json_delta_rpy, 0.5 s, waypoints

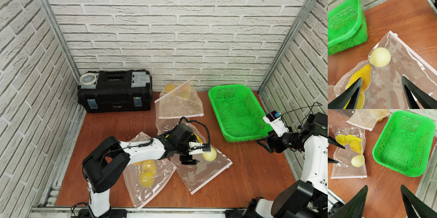R 269 -373 214, 54 33 -78, 52 -86 -1, 70. L 264 -103 93, 20 -70 -69, -95 4 -31, 81. Camera -126 51 887, 63 0 -77, 1 -100 0

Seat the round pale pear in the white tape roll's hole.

{"right": {"position": {"x": 0.0, "y": 0.0, "z": 0.1}, "rotation": {"roll": 0.1, "pitch": 0.0, "yaw": -0.1}}, "left": {"position": {"x": -1.7, "y": -8.1, "z": 13.8}, "rotation": {"roll": -1.9, "pitch": 0.2, "yaw": -1.2}, "grip": 0.90}}
